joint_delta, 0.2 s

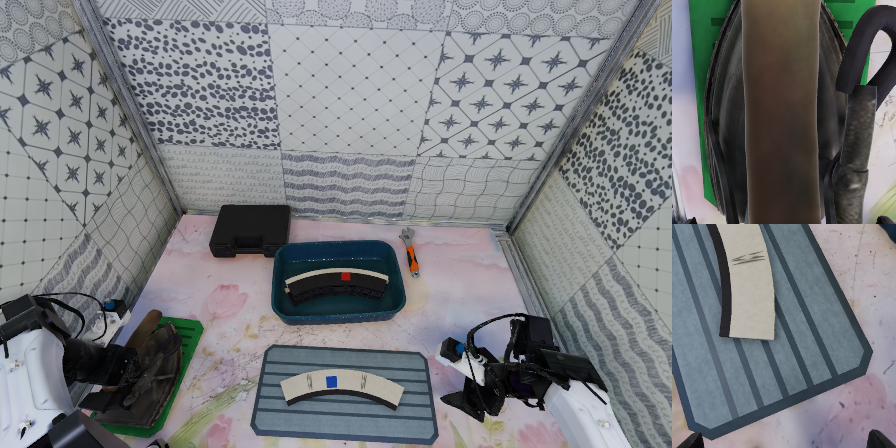R joints -9 58 41 -63 -37 -73, 187 -229 119, 22 57 -79, 93 -38 -1, 79. L joints 48 72 60 -70 10 50, 172 453 136, 22 -3 -98, -5 -100 2, 78. Camera -55 14 820, 69 1 -72, 4 -100 2

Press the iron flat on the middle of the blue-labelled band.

R500500500500500500499 L502492464530497498501
